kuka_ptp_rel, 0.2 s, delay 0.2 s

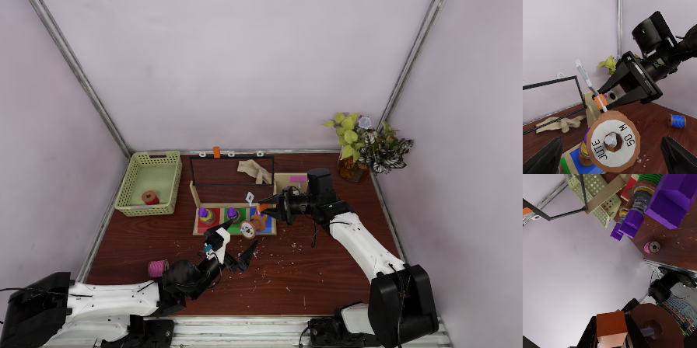R joints 17 78 55 -11 -60 98, 295 -70 250, 16 94 -31, -66 -13 -74, 21. L joints -69 71 23 54 -29 5, 202 -8 259, 75 -65 9, -65 -76 -3, 90. Camera -112 -68 900, 63 0 -77, -1 -100 -1

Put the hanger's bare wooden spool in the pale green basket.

R: PTP_REL {A1 0.00, A2 0.00, A3 0.00, A4 0.14, A5 0.00, A6 0.00}
R: GRIP(0.0)
L: PTP_REL {A1 0.41, A2 1.62, A3 0.45, A4 1.17, A5 0.47, A6 -0.16}
L: GRIP(90.8)
